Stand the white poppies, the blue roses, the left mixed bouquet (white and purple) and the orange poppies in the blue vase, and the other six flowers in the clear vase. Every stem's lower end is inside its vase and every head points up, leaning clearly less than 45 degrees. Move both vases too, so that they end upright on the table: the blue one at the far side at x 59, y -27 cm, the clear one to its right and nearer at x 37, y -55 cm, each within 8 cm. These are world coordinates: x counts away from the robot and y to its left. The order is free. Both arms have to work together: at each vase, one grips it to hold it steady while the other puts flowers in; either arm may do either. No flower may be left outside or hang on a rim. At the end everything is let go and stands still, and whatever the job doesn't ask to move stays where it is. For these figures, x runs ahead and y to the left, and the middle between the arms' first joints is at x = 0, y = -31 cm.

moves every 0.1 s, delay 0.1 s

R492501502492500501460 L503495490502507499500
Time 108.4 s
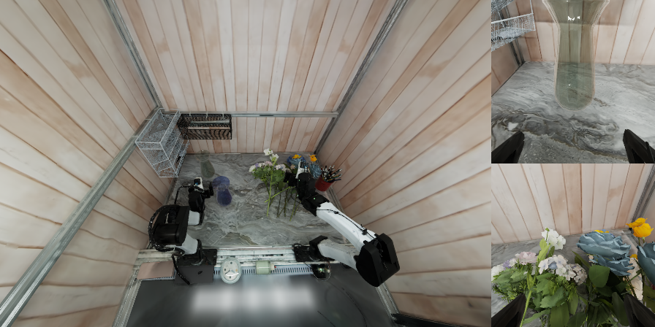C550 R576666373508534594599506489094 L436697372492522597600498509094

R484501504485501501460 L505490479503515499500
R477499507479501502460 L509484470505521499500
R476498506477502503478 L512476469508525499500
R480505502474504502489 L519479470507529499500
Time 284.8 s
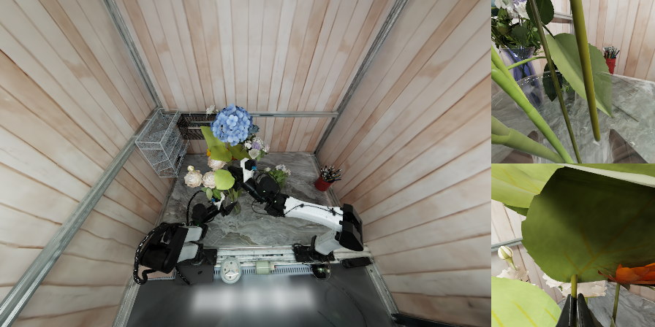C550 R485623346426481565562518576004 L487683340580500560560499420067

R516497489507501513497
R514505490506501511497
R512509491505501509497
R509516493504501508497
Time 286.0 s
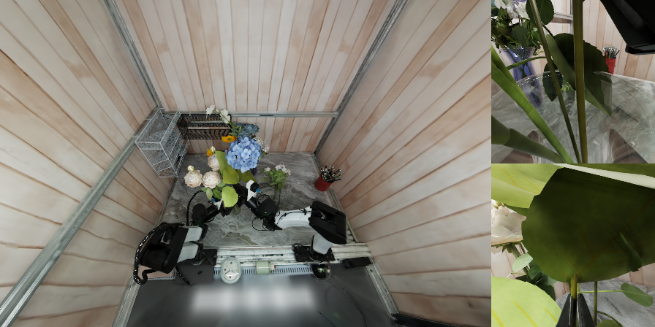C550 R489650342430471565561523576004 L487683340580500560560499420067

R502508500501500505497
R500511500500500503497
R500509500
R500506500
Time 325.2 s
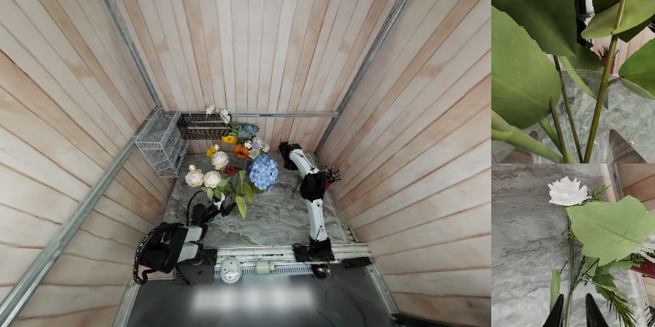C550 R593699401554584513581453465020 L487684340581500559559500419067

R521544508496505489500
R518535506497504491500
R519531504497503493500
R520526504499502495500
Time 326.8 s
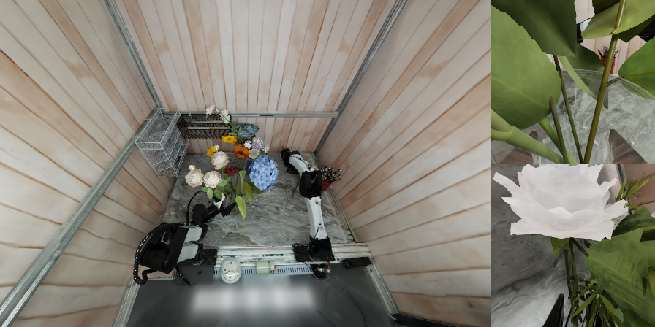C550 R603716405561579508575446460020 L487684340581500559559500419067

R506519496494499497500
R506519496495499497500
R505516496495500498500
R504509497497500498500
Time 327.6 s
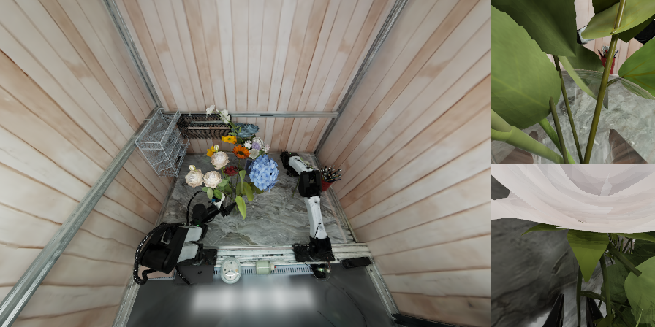C550 R605722404563577505573442464020 L487684340581500559559500419067

R499497501
R499498500
hold
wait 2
R500500499500500501480
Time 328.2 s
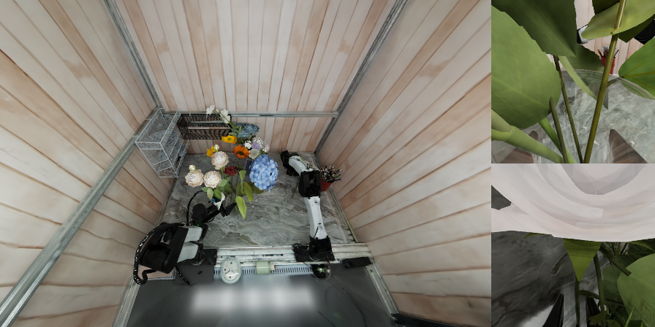C550 R605721404563577505573443464020 L487684340581500559559500419067

R500500500500500501480
R500500500500500500493
R498501501
R498501501
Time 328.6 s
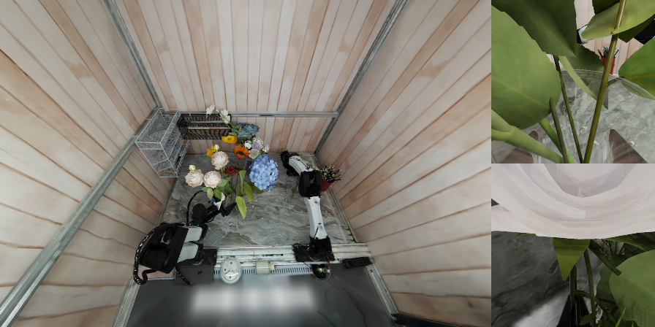C550 R605721404564577505573442464003 L487684340581500559559500419067

R498501501
R498501501
R498501501
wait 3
R494475499504497507498
R490449497507493511498
R483426490512489515498
R480407488517487515498
R477404480522485513498
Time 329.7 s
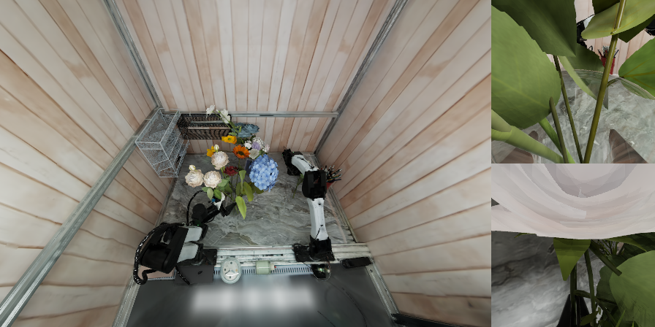C550 R602712400555583510581451467003 L487684340581500559559500419067

R474412473523484511498
R469426464523482508498
R466432462524482507498
R466434461526482506498
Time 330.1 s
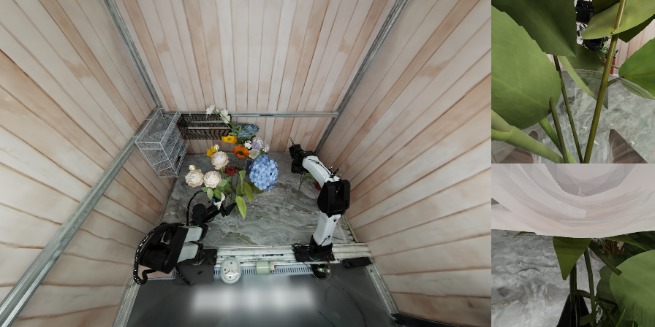C550 R595687388540585533591468472003 L487684340581500559559500419067

R467433461527483506498
R468434459528484506498
R468435457528484506498
R469438454527485506498
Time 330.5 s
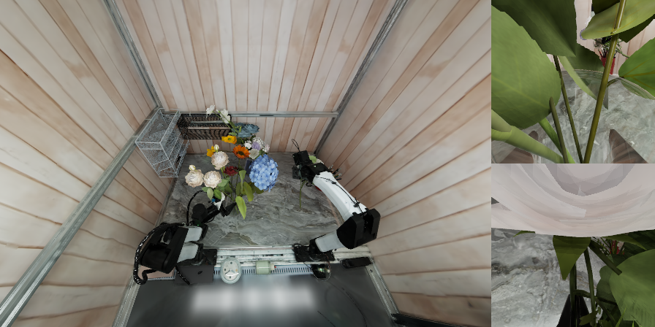C550 R584669371525577558597481483003 L487684340581500559559500419067

R469438453527485505498
R470439453527486505498
R472440453527488505498
R473441454527490506498
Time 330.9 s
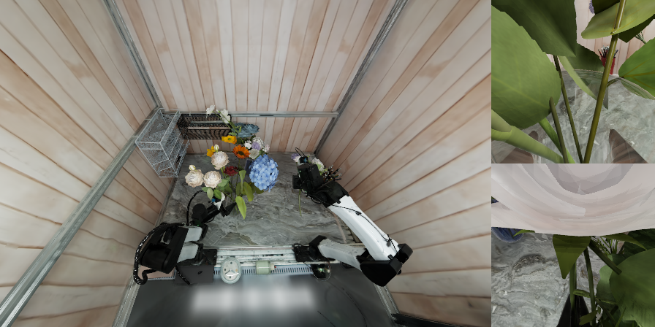C550 R570651354504561579599490503003 L487684340580500559559500419067

R474442454527492506498
R473443456527493507498
R474442458528494508498
R473438462529496511498
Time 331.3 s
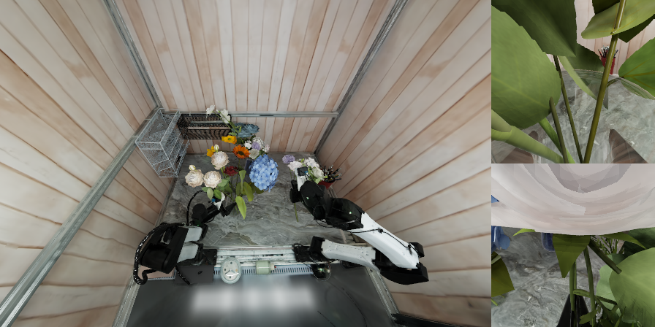C550 R555636336481541589596492525003 L487684340581500559559500419067

R471433466530496514498
R467433471530496516498
R462436475529496515498
R455438479528494515498
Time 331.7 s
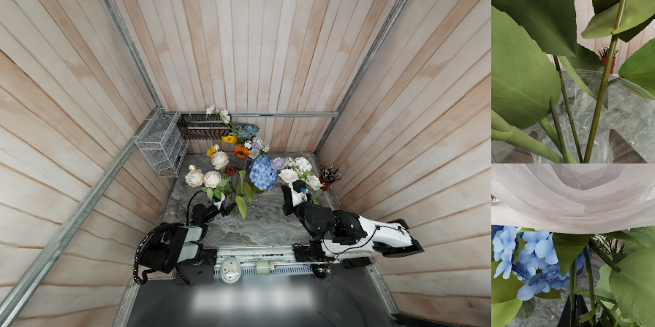C550 R538622322461514591591490540003 L487684340580500559559500420067

R449434481527491517498
R441435482527487518498
R433438481529484517498
R430448487528482516498
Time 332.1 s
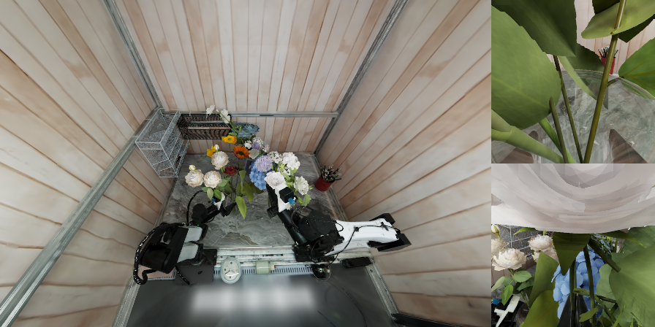C550 R519611316452490587587486547003 L487684340581500559559500419067

R433454494527481516498
R448465513520485518498
R457478524515488518498
R463498532510492516498
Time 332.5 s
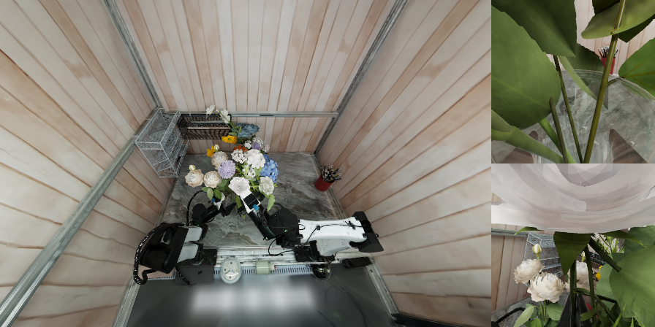C550 R492610318439472574579477556003 L487684340580500559559500419067

R464510536506493514498
R479498521504494514498
R495481507503495514498
R508464495503496515498
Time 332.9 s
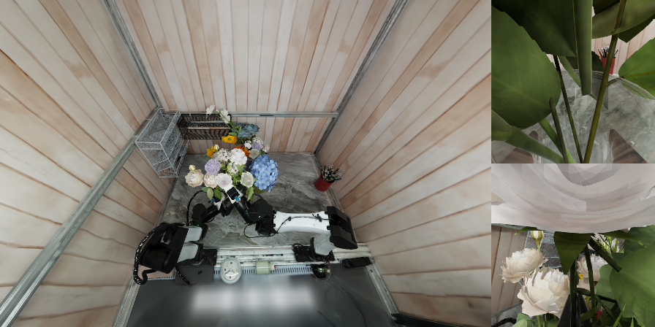C550 R479623331437470572578473557003 L487684340580500559559500420067

R512459492504497516498
R512465494503498513498
R511470495502498512498
R510474495502498510498
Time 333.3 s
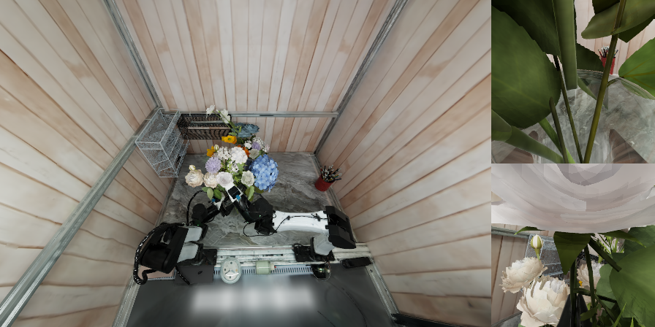C550 R479619330437465570578477559003 L487684340580500559559500420067

R509480496501499507498
R507487497501500504498
R504493499
R500500500
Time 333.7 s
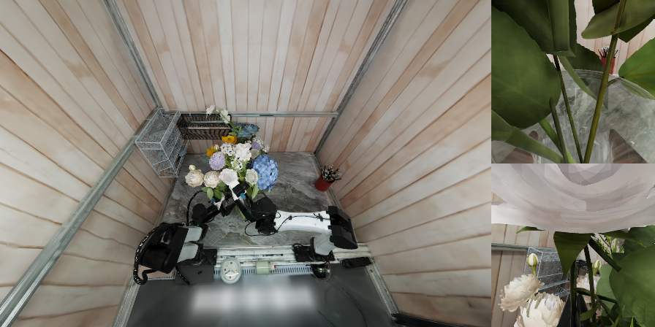C550 R482613329440459568579483559003 L487684340580500559559500420067

R498505501
R498505501
R497505500
R498505500
R498505501
R498505501
R498505501
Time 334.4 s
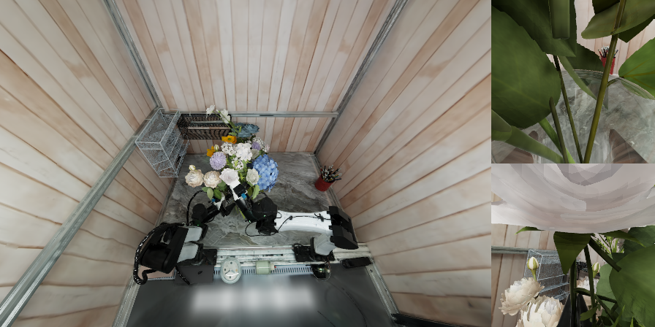C550 R482612329440458568579484559003 L487684340580500559559500420067

R498505502
R498505502
R499504501
R499504501
R499503501
R499503501
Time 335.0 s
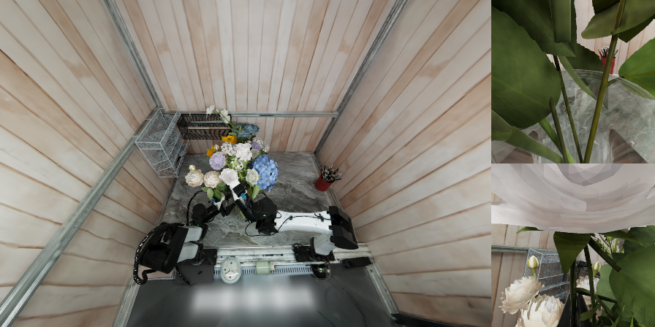C550 R482613329440459568579483559003 L487684340580500559559500420067

R499503501
R499517499500499499498
R499532496499498499498
R500538495499497500498
R499540493501497501498
R498538490502496503498
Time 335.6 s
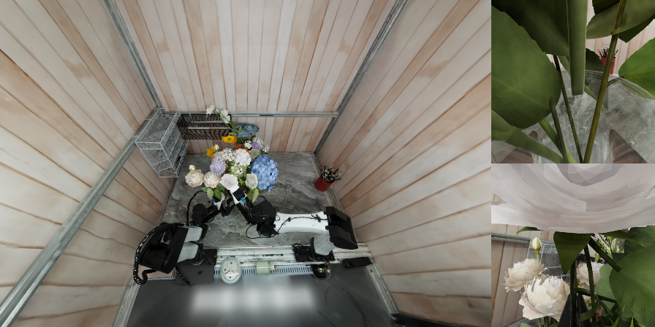C550 R482622329438462569578480560003 L487684340580500559559500420067

R498532489503496504498
R499533490502495506498
R501532492501495507498
R502527494501495508498
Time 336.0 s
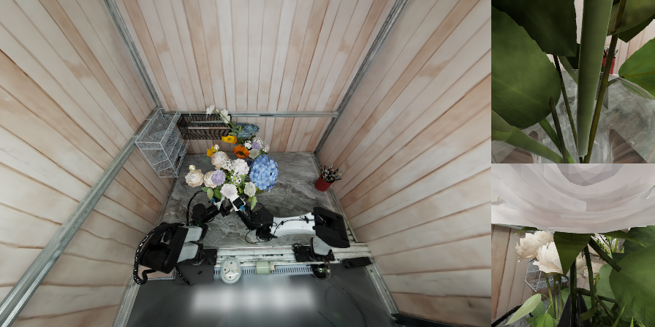C550 R481636327436463568577479561003 L487684340580500559559500420067

R500527500499492507498
R500522504498490507498
R501521507497489506498
R500520507497490505498
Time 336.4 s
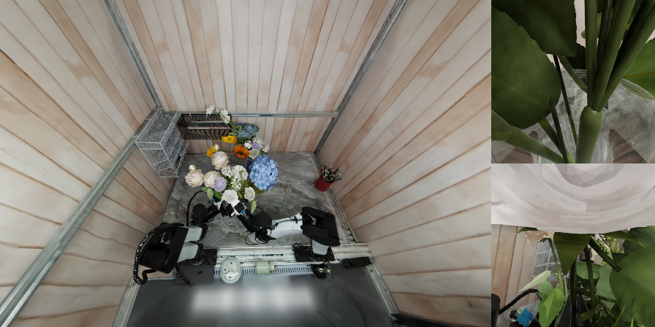C550 R480645327434462564574482565003 L487684340580500559559500420067

R499515503497492504498
R496519501498490501498
R494523501498489498498
R493526500498488497498
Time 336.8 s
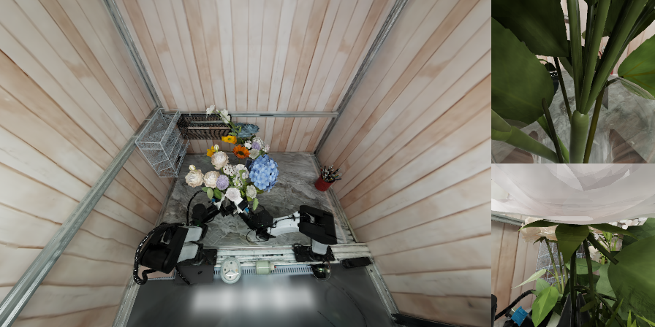C550 R482646329433459561571485568003 L487684340580500559559500420067

R491529500497488495498
R490532501497489494498
R490535501497489492498
R490538501496490491498
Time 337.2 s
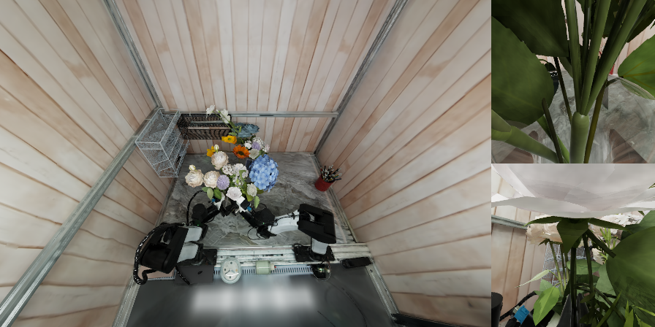C550 R482646329429456555567485573003 L487684340580500559559500420067

R490538502495491491498
R490538502495494491498
R490537503494495491498
R490537503494496490498
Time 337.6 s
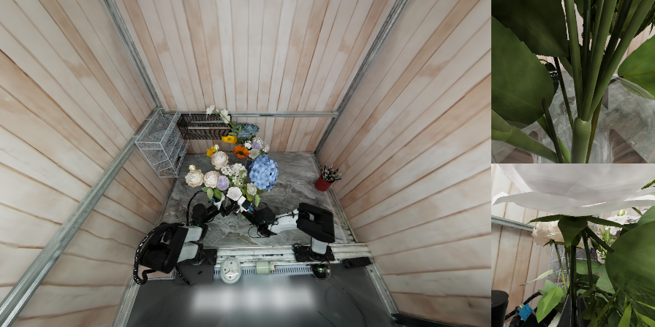C550 R482646328427455551563484576003 L487684340580500559559500420067

R490537504494496490498
R490537504494497490498
R491536504494497490498
R491535504493498490498
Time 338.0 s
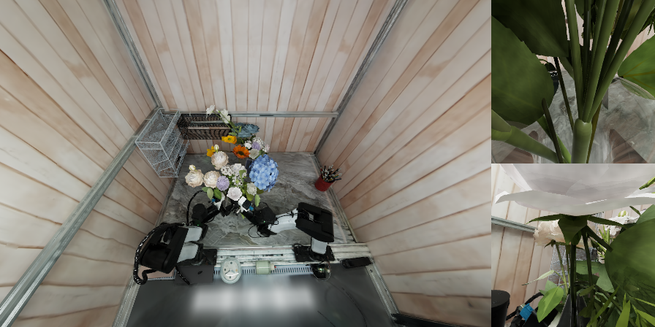C550 R482646328426454549562484577003 L487684340580500559559500420067

R491535504493498490498
R492518503493503493498
R494500502492508496498
R496484503492513499498
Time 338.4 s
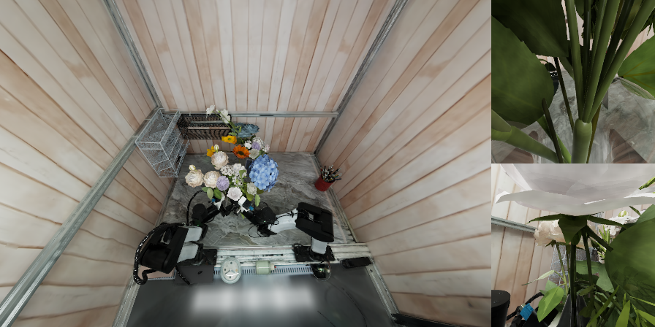C550 R482646329426454550562484577003 L487684340580500559559500420067

R499468501492516502498
R501470499495512503498
R504472496498507504498
R506473494500503506498
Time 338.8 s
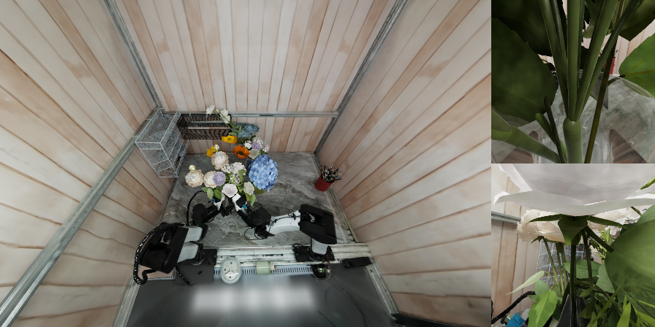C550 R480645331433462564572487568003 L487684340581500559559500419067

R507473494501501507498
R507472494502500508498
R507472494502499508498
R506474494502499508498
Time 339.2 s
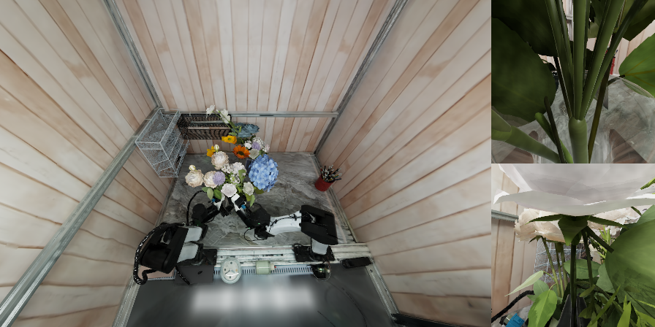C550 R480645331434464565573487567003 L487684340581500559559500419067

R505478495502499507498
R503486497501499505498
R502493498501499503498
R501496498500499503498
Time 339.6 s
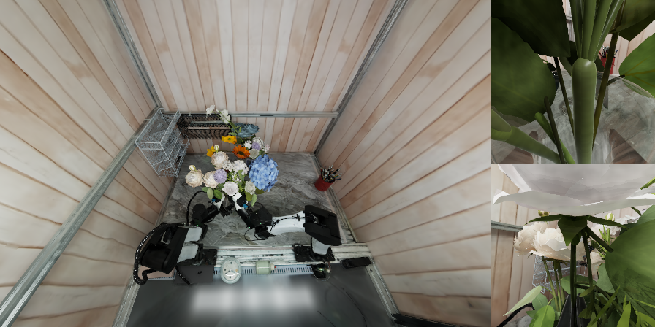C550 R481640330436460565574489566003 L487684340581500559559500419067

R501496498
R501496498
R500497498
R500497498
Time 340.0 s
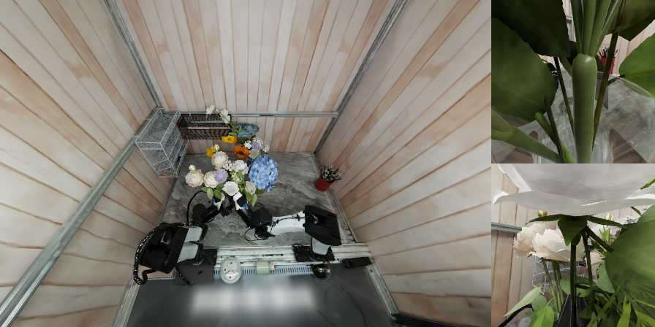C550 R481639330436460565574489566003 L487684340581500559559500419067

R500497498
R499498498
R499498498
R499498498
R499498498
R499499498
R499499498
R501503503497499499498
R504507509493500498498
R504516507493500498498
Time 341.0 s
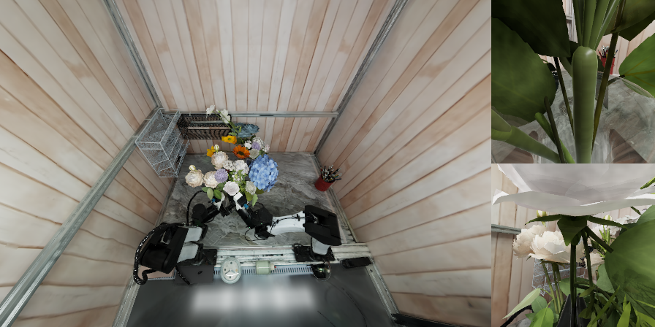C550 R481639330436459565574490566003 L487684340581500559559500419067

R504524505494500498498
R503525503496500497498
R502531502496500497498
R500537502496500495498 L499500502
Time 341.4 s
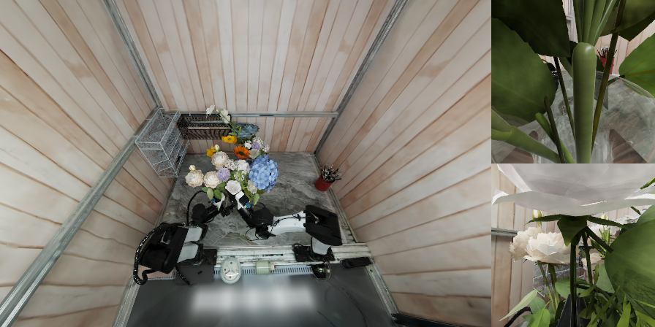C550 R483639331438458566574494567003 L487684340581500559559500419067

R498541503496500494498 L499500503
R496541503496500493498 L499500503
R494544504496500491498 L499500503
R492546504495500489498 L499500503
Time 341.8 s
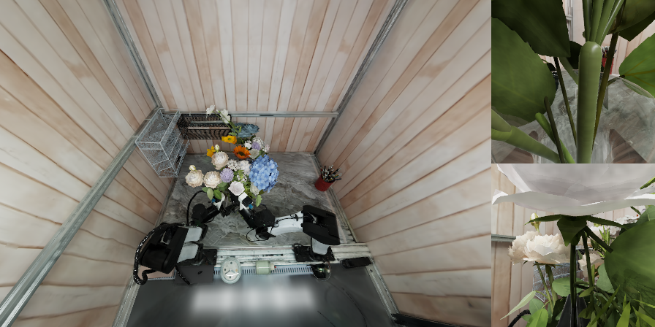C550 R485639330440454566575497566003 L487684340581500559559500419067

R490549504495500488498 L499500502
R489552505495500487498 L499500502
R489554505494500486498 L499500502
R488555505494500485498 L499500502
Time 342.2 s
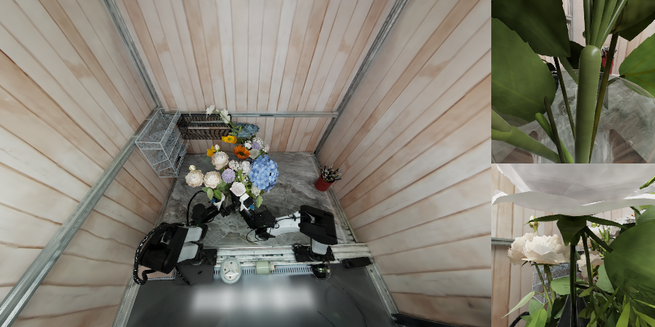C550 R486639330442452566575499566003 L487684340581500559559500419067

R489553505494500486498 L500500502
R489553505494500486498 L500500502
R490552504494500486498 L499500502
R490549504494499487498 L499500503
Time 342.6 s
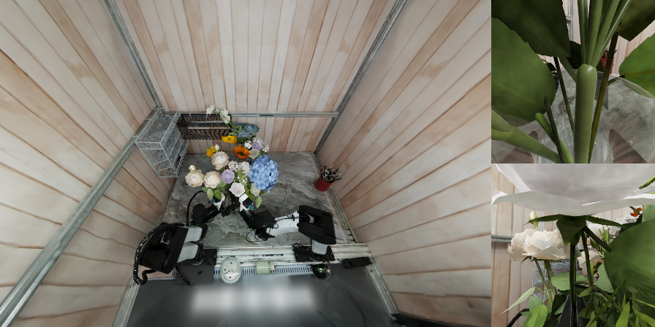C550 R485641330441453566575498566003 L487684340581500559559500419067

R491548504495499487498 L499500503
R491549504495499487498 L499500502
R491549504494499487498 L499500503
R492541504495500488498 L500500502
R496521503498501492498 L500500502
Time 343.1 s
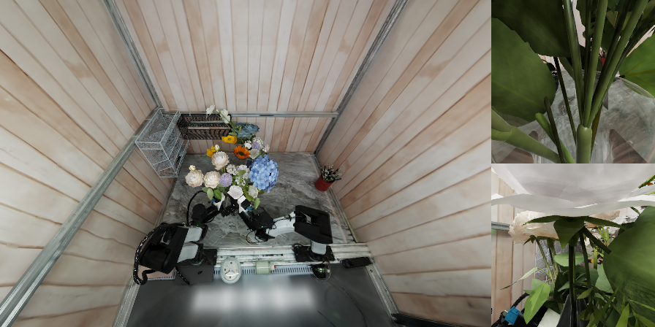C550 R484650331437459566574496567003 L487684340581500559559500419067

R498506502500501495498 L499500503
R498504502500502496498 L499500503
R498504502500501496498 L499500503
R498504502500501496498 L499500503
R498504502500501496498 L499500503
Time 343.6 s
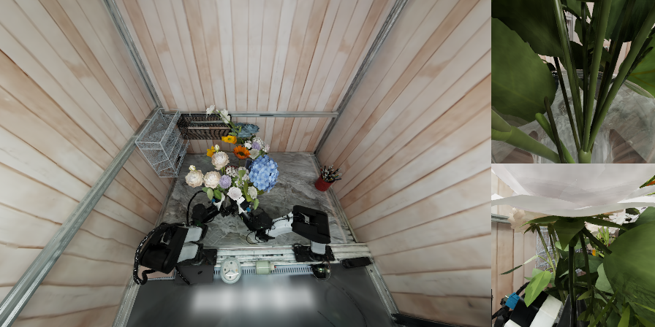C550 R483652331436462567574495568003 L487684340581500559559500419067

R500502501 L500500502
R502498501 L500500502
R502497501 L499500502
R502497501 L499500502
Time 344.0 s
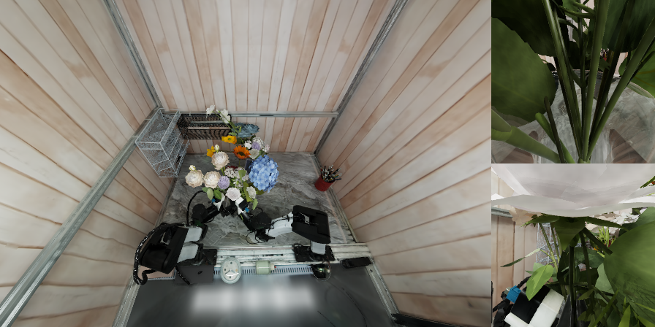C550 R482654331435464567573493568003 L487684340581500559559500419067

R502497501 L500500502
R502497501 L500500502
R502497501 L500500502
R502497501 L499500502
R502497501 L500500502
R502497501 L499500502
R502498501 L500500502
R502497501500501501522 L499500502
R502497501500501501522 L500500502
R502497501500501501516 L500500502
R503495501 L500500502
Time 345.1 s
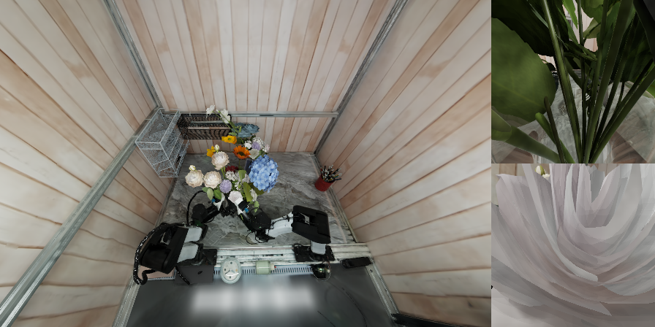C550 R482655331434465567573492568023 L487684340581500559559500419067

R503495501 L499500502
R503496502 L499500502
R502498501 L500500502
R501499501 L500500502
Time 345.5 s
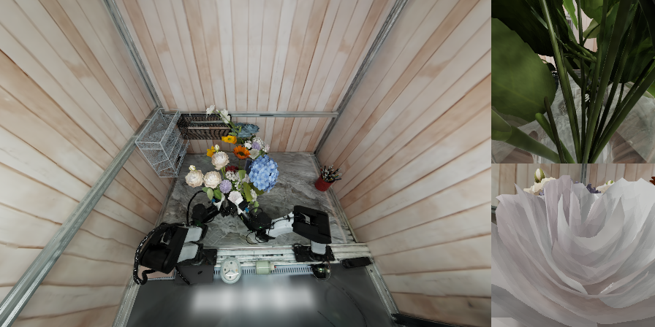C550 R482654331435464567573493568023 L487684340581500559559500419067

R501498501 L500500502
R501498501 L499500502
L500500502
L500500502
L500500502
L499500502
L499500502
L499500502
L500500502
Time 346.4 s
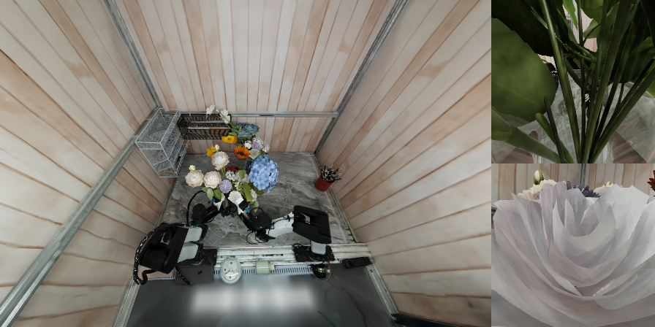C550 R482653331435464567573493568023 L487684340581500559559500419067

R519499483494500494500 L500500502
R539498467487500488500 L500500502
R557498456482501483500 L499500502
R561499457479502482500 L500500502
R563521475478508479500 L500500502
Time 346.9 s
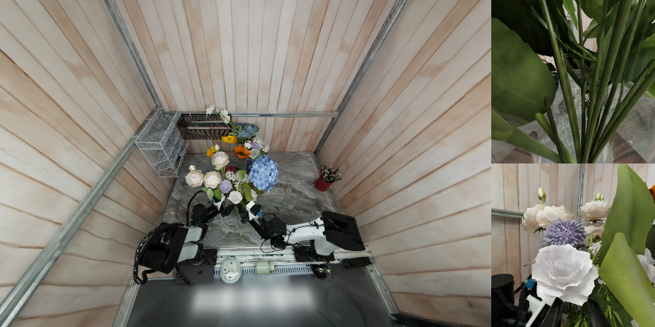C550 R497645319433473569572497569023 L487684340581500559559500419067

R565544489477512474500 L500500502
R567557503478516472500 L499500502
R571557510479519474500 L499500502
R575554517481521477500 L500500502
